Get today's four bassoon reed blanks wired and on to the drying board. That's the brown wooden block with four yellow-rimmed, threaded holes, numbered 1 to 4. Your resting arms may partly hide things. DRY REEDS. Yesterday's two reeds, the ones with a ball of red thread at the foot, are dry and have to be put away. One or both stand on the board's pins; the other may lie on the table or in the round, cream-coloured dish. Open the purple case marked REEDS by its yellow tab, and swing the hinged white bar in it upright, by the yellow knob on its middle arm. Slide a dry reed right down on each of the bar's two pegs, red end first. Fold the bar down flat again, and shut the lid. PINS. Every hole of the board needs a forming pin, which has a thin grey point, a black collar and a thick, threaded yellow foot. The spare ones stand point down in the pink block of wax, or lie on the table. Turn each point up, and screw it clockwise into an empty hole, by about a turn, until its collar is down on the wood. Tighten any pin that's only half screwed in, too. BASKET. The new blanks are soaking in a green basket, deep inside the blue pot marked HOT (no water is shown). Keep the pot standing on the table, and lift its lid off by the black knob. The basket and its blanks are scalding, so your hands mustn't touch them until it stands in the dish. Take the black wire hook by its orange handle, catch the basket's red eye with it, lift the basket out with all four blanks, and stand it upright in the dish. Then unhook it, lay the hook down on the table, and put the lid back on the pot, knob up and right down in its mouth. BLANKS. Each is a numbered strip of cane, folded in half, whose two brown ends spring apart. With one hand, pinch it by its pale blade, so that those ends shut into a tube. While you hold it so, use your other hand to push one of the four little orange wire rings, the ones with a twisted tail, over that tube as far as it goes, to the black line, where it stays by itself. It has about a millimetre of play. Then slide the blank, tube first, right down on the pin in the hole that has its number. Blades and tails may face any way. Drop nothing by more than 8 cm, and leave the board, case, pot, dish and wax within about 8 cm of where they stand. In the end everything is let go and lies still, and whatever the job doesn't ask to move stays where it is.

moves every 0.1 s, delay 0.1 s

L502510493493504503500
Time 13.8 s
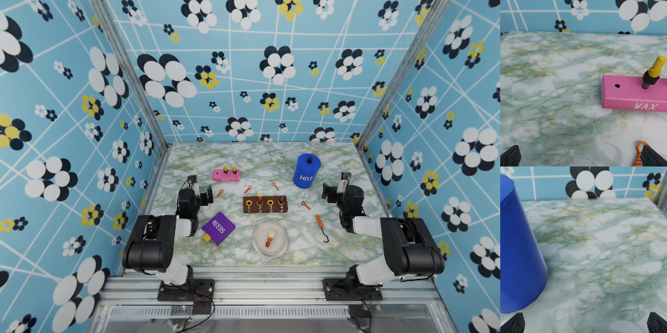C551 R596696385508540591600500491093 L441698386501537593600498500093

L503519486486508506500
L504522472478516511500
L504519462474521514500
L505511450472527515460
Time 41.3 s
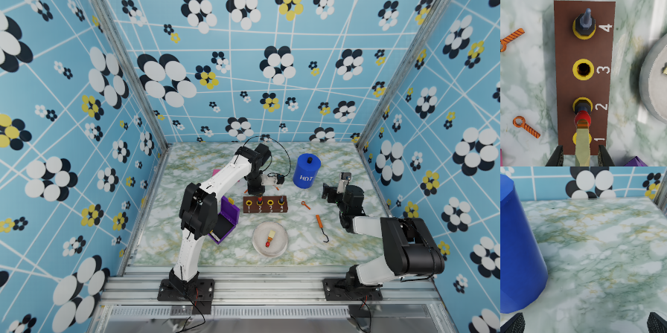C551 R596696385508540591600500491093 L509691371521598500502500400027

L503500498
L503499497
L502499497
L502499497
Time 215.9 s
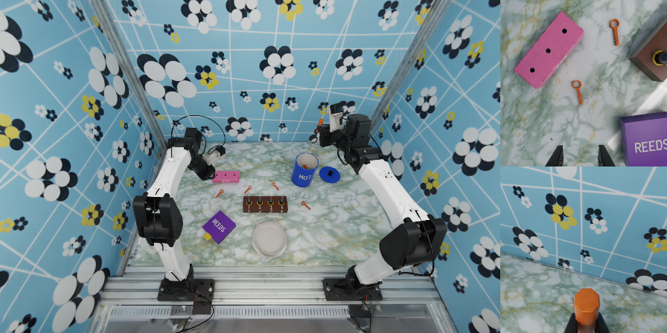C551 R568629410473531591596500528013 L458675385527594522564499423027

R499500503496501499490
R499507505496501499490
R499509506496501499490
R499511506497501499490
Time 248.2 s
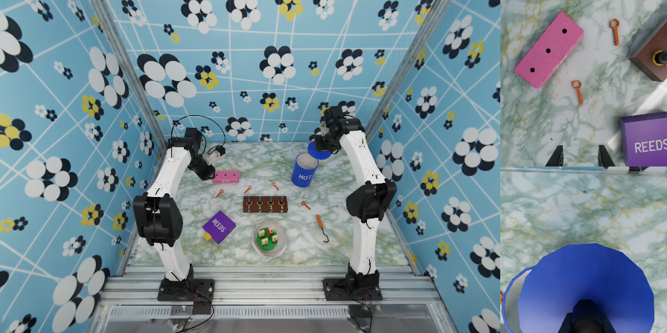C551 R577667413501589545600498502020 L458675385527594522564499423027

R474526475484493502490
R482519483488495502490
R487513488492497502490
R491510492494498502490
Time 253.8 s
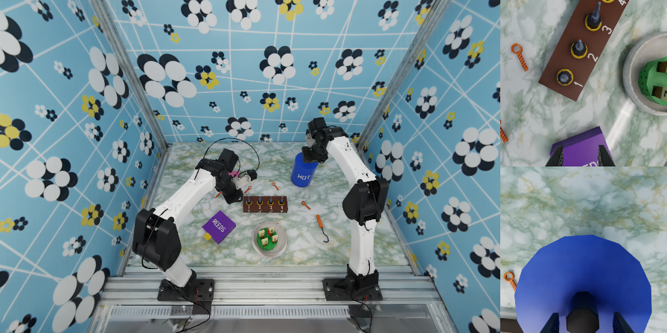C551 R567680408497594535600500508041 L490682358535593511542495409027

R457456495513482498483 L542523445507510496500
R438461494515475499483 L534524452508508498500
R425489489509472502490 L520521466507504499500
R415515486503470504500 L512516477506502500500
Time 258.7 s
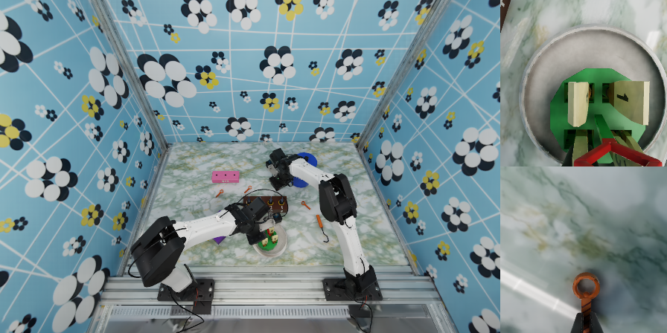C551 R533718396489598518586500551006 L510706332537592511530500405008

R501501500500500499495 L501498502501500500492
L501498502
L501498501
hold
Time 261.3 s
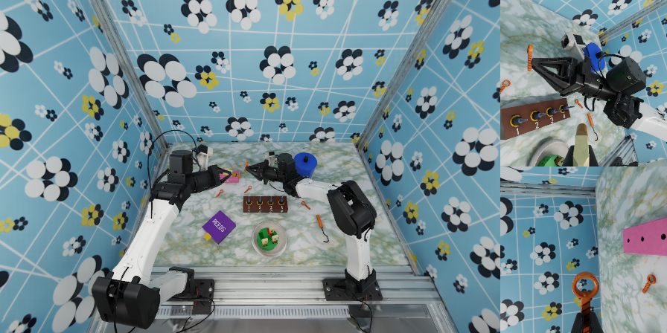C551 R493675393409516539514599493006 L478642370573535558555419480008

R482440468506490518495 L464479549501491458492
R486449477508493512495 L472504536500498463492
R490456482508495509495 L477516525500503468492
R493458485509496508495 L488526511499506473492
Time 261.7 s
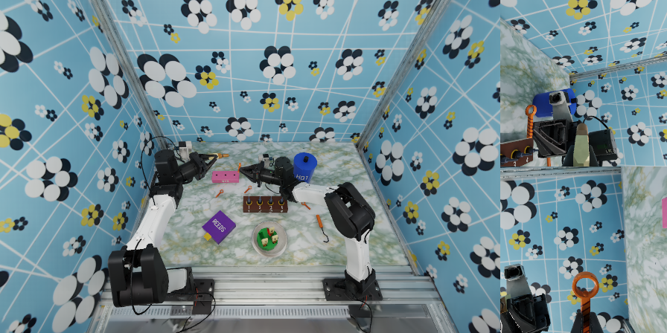C551 R488670388406508534505599490006 L467645385573514566526404492008

R495458487510496508495 L496529502498508478492
R497459489510496507495 L505523496499507485492
R498459490510497507495 L508517494499506490492
R498459490510497507495 L510505495501504494492
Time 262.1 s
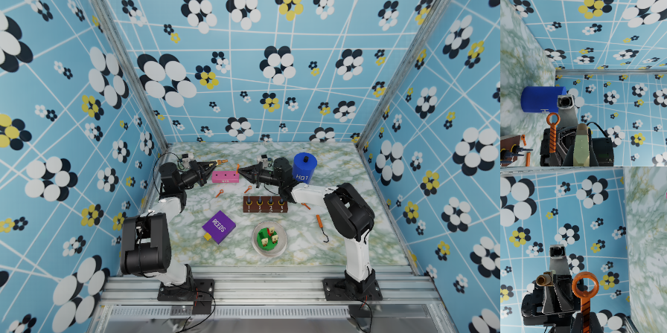C551 R487670387406508533505599490006 L465660389577504563504400502008

R498460490510497507495 L511501495502502497492
R499460491510497507495 L510501495
R499461491509497506495 L507502495501502499492
R500467493508498505495 L502503496
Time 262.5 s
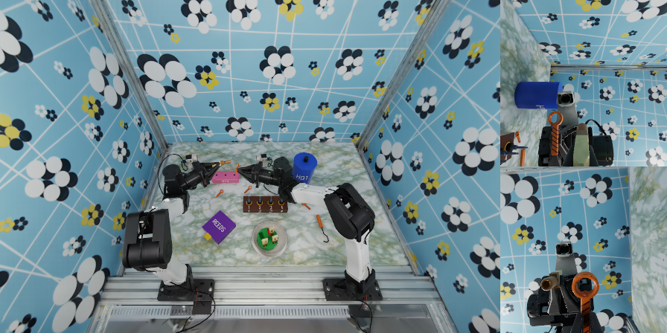C551 R486667386406505532503600493006 L469660388579501561501400501008

R500478495505498504495 L501503496
R499493498502498501495 L501503496
R499505500 L501503496
R499508501 L501503496
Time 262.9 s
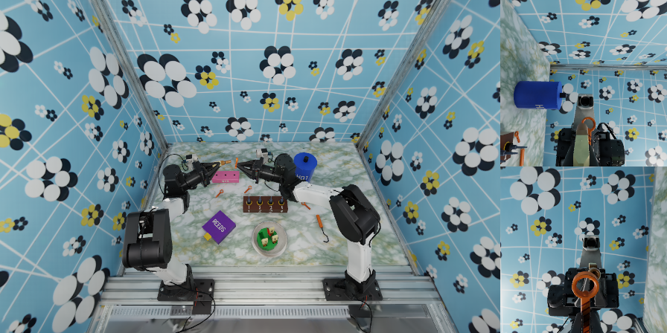C551 R486658385405498531497600500006 L469660388580501561501400502008

R500509502 L501503496
R500509502 L501503497
R500509502 L500502498
R500508502 L500501499
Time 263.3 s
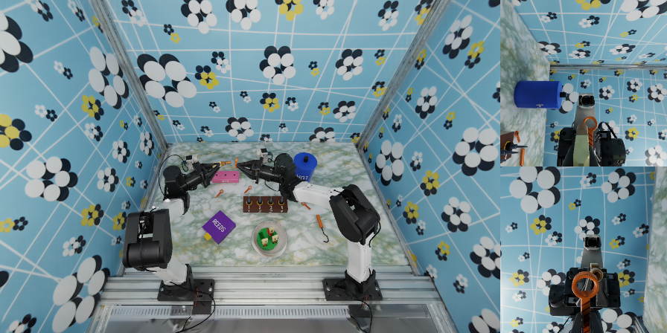C551 R486658384405498530498600500006 L469660388580501561500400501008

R500507502
R500506502
R500505502
R500504502
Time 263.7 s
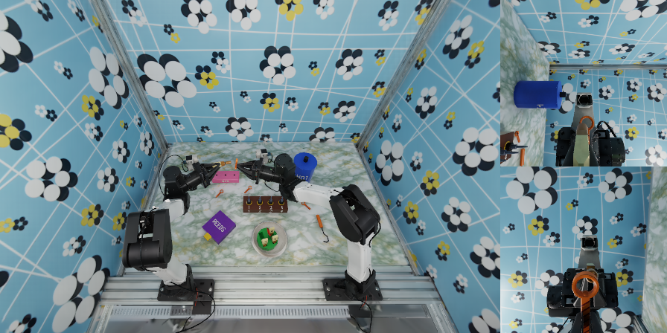C551 R486659384405499530499600499006 L469660388580501561500400501008

R500504502
R500504502
R500504501
R500502501
hold
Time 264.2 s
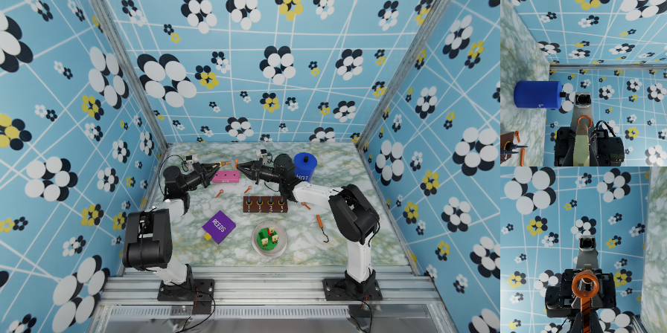C551 R486659385405500530499600498006 L469660388580501561500400501008

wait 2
L502500499
L503499498
L504498499
L505498499
L506497500
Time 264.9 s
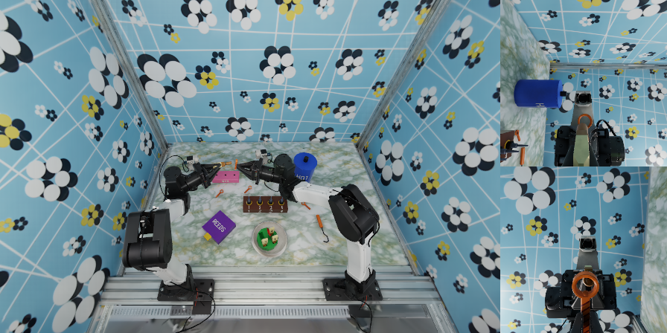C551 R486660385405500530499600498006 L470661387580501560500400501008

L505497501
L504497501
L504497502
L504497502
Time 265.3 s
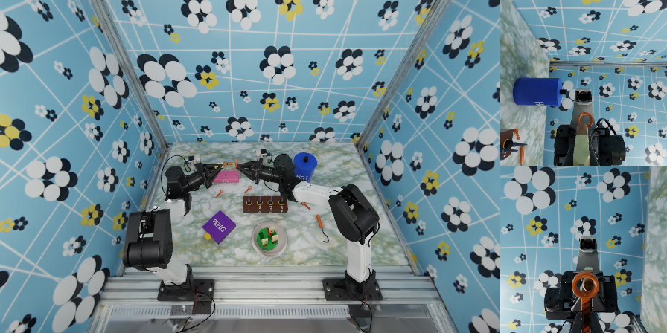C551 R486660385405500530499600498006 L471661387581501559500400501008

L504497502
L504497503
L504497503
L503497503
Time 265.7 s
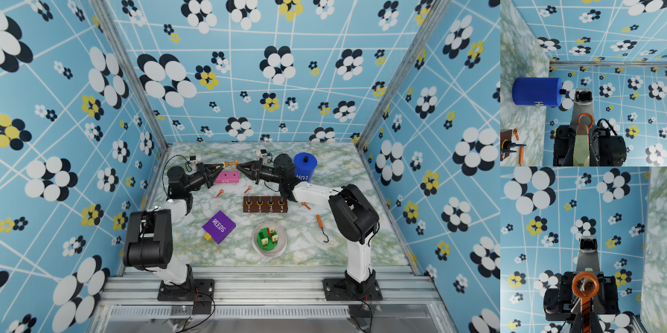C551 R486660385405500530499600498006 L473661387581501559500400501008

L503497503
L503497502
L504497502
L504497501
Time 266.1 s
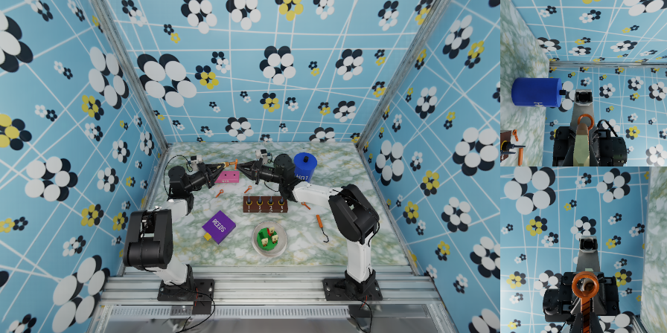C551 R486660385405500530499600498006 L473661387580501560500400501008

L505497500
L505497500
L506497500
L507497500
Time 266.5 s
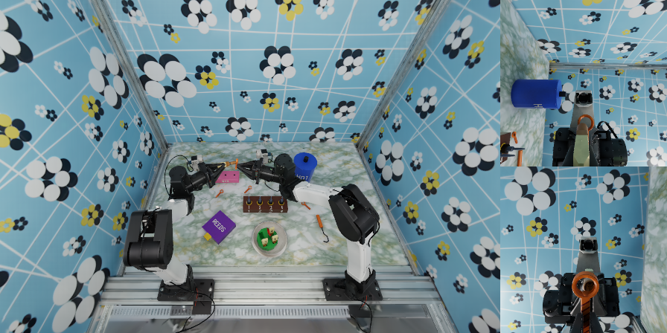C551 R486660385405500531499600498006 L474661388579501561500400502008

L507497501
R499500498 L508497501
R498500497 L509497502
R498500497 L509497501
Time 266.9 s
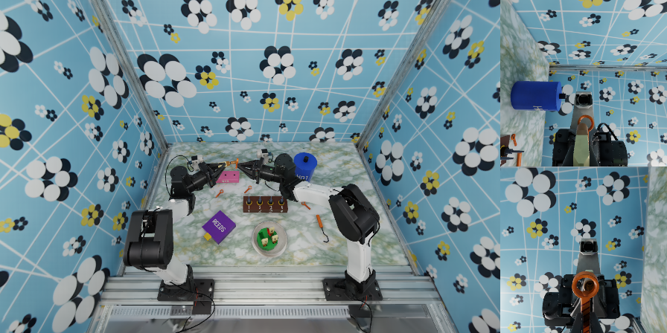C551 R487660386405500532499600498006 L474661388579501562500400502008

R498500496 L508497501
R498500496 L508497500
R498500496 L508497500
R498500496 L508496500
R498500496 L508497500
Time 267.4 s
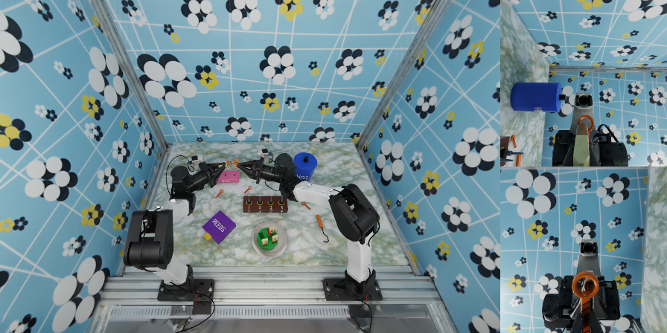C551 R487660386405500532499600498006 L474661389578501563500400502008

R498500496 L507496500
R497500495 L500500500500500500492
R497500495 L500500500
R497500495
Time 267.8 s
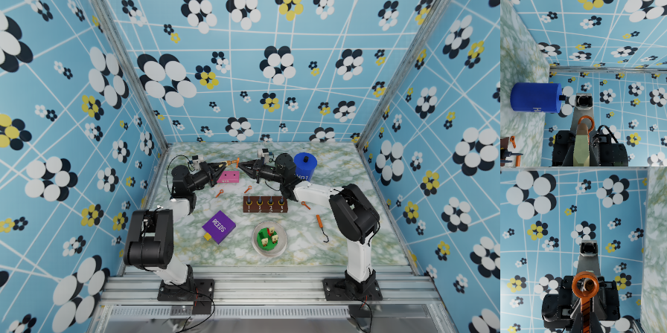C551 R487660386405500532499600498006 L475661389578501563500400502008

R497500495
R497500495 L499500498
R497500495 L498500497500501500492
R497500495 L493499495
R497500496 L489499493
R498500497 L484498491
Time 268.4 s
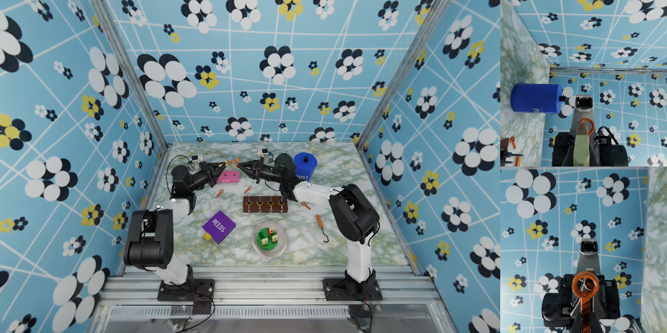C551 R486660385405500531499600498006 L474661390577501563500400502008

R502500502 L481497489
R505500505 L483496490
R507500509500504501495 L485496491500500499492
R508500511500505501495 L490495494
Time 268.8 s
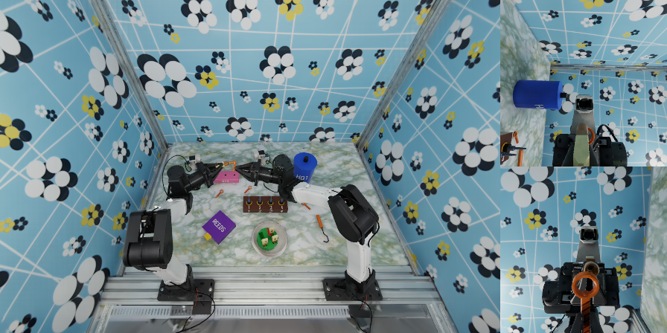C551 R484660382403500526499600498006 L472661388580502561500400503008

R508500512500506500495 L493496497501497499492
R507502511499505500495 L495496498501497499492
R505502508499504500495 L495495498501497499492
R504502507499504500495 L494495498501496499492
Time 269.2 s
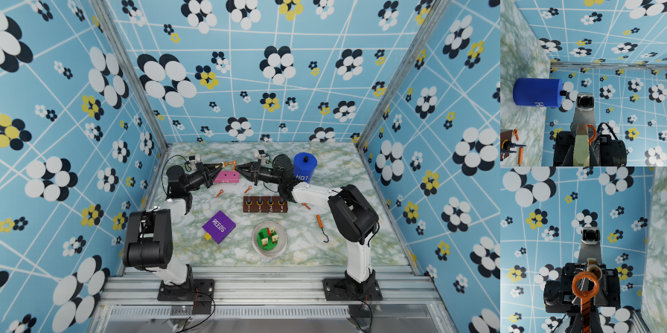C551 R484659382404499527499600499006 L472661388580502560500400503008

R504502505499503500495 L493495499501496499492
R502502503 L492495499501496499492
L491495499501496499492
L491495499501496500492
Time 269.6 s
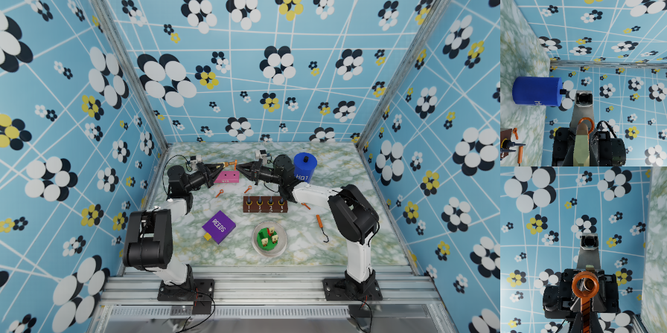C551 R485660384404499530499600499006 L473661387581502559500400503008

L491496499501496500492
L492496499501496500492
L494498500500497500492
L494500501
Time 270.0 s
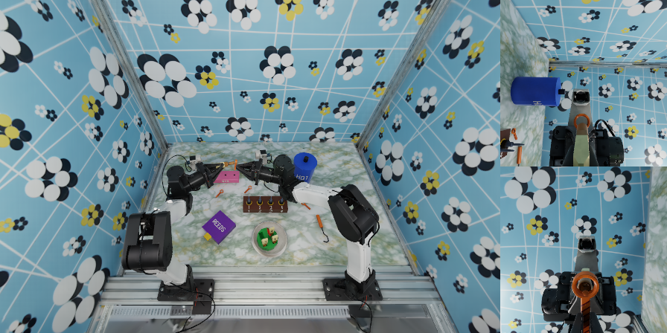C551 R485660384405499530499600498006 L472660387580501560500400502008

L495501502
L497502501
hold
hold
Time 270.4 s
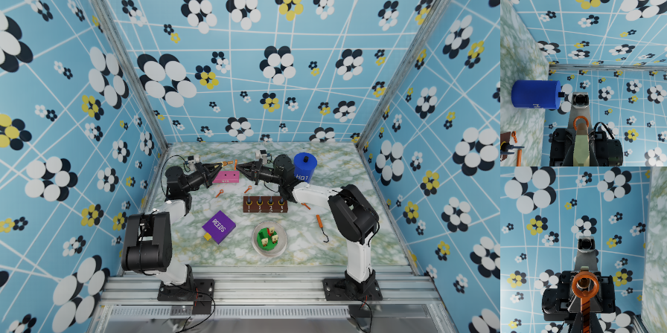C551 R485660384405499530499600498006 L471660387579501561500400502008

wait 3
L501500500
L502501501
L503501501
L504501501
L505501501
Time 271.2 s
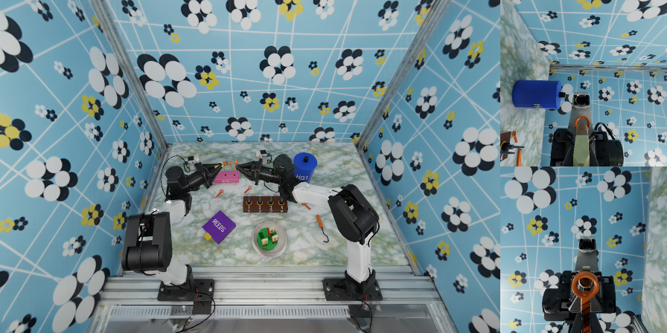C551 R485660384405499530499600498006 L471660387579501562500400503008

L506501502
L506501501
L507501501
L508501500
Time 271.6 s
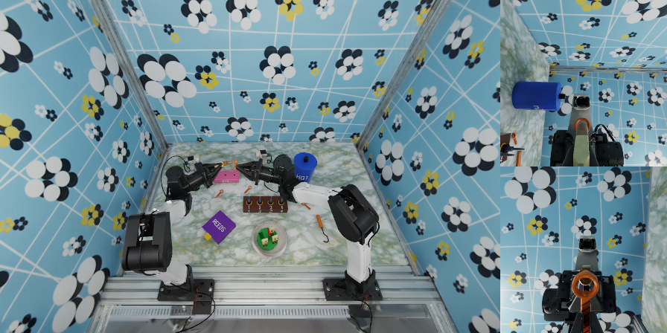C551 R485660384405499530499600498006 L471660388578501563500400503008

L508501500
L508501500
L508501499
L508501499
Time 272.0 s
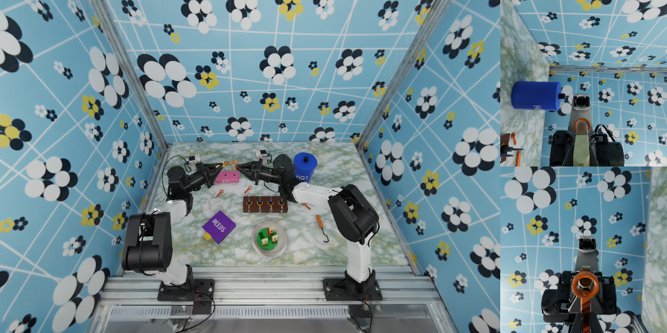C551 R485660384405499530499600498006 L472660388578501562500400503008

L508501499
L508500500
L508500501
L509500502
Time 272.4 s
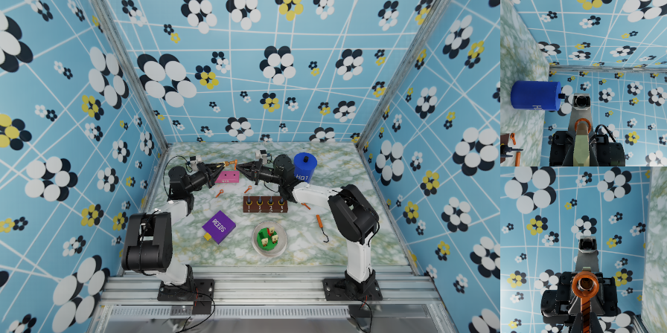C551 R485660384405499530499600498006 L473660388578501562500400503008

L510500503
L509500503
L507500502
L506500502
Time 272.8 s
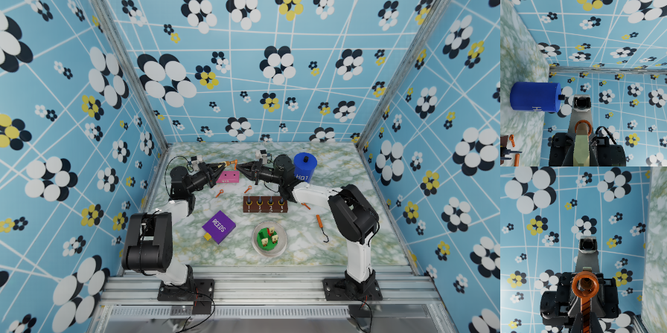C551 R486660384405499530499600498006 L474660388577502563499400503008

L506500502
L506500501
L506500501
L506500502
L505500502
L503500501
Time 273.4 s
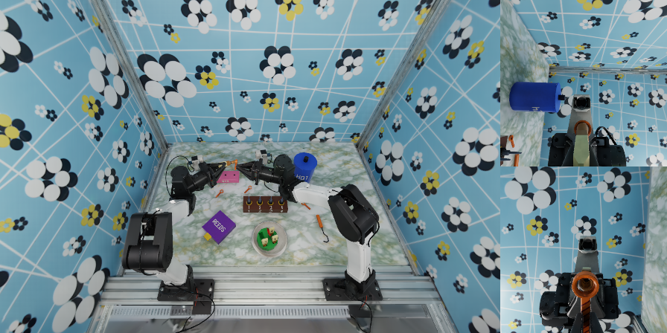C551 R486660384405499530499600498006 L475660388578501563499400503008

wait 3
R499499501501496500495
R499499501501491500495
R498499500501487500495
R497498497501484500495
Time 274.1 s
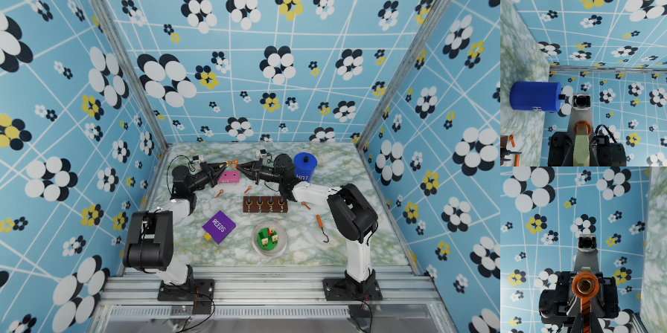C551 R486660385404499527499600499006 L475661389578502563500400503008

R497497495500484500495 L501498499
R496497494500484499495 L501498499
R496498494499483499495 L501499498
R497498495499483499495
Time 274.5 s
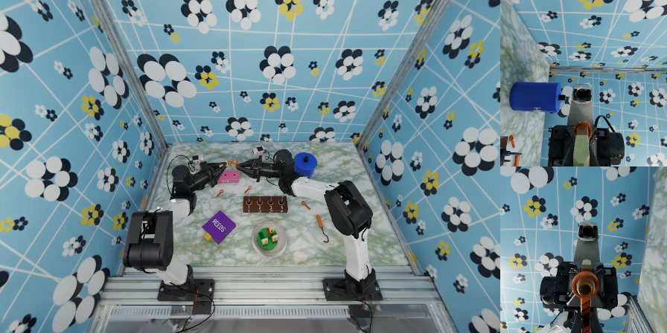C551 R485660385401498512498600499006 L475660389578502563500400503008

R499499496499483499495
R500499496499484499495
R498499496498488499495
R497499496498493499495
